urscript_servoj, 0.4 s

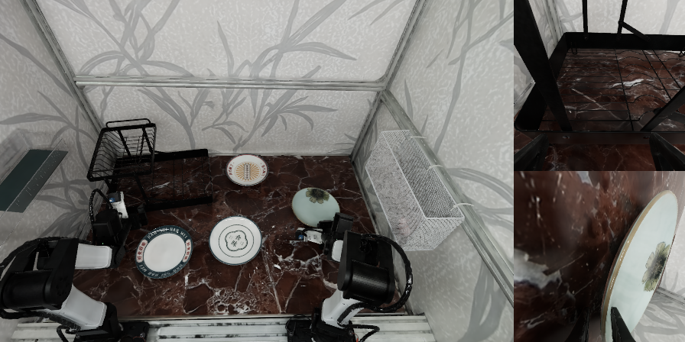R joints -16 93 26 23 -13 -103, 349 -369 19, 73 2 -68, 68 2 73, 20. L joints 5 90 21 47 -4 -4, 385 348 90, 92 15 -37, 18 -98 4, 95. Camera -136 -85 902, 66 -3 -75, -2 -100 3
servoj([-0.2869, 1.6273, 0.4480, 0.3990, -0.2283, -1.7929]) # right
rq_move(200) # right
servoj([0.0831, 1.5750, 0.3654, 0.8265, -0.0766, -0.0766]) # left
rq_move(0) # left

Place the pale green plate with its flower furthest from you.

servoj([-0.2800, 1.6342, 0.4558, 0.4098, -0.2243, -1.7907]) # right
